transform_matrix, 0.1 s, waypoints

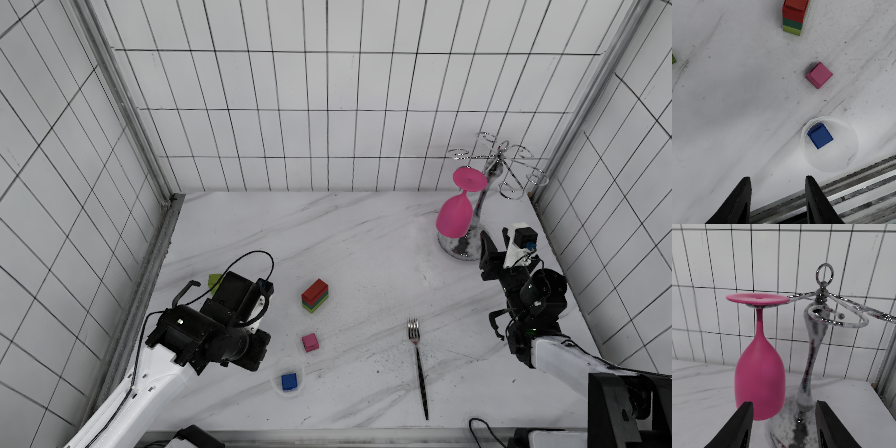R 403 -290 238, 99 12 7, 12 -99 4, 46. L 186 213 171, 34 -14 -93, -39 -92 -1, 36. Camera -130 60 897, 65 -1 -76, 0 -100 1
right matrix: -0.071 0.118 0.991 0.403 0.027 -0.992 0.120 -0.290 0.997 0.035 0.067 0.238; gripper: 0.046
left matrix: 0.857 -0.386 0.340 0.186 -0.362 -0.922 -0.135 0.213 0.366 -0.007 -0.931 0.171; gripper: 0.036

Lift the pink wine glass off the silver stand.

right matrix: -0.142 -0.230 0.963 0.424 0.045 -0.973 -0.226 -0.251 0.989 0.012 0.149 0.247; gripper: 0.045
left matrix: 0.861 -0.382 0.337 0.185 -0.358 -0.924 -0.131 0.213 0.361 -0.008 -0.932 0.171
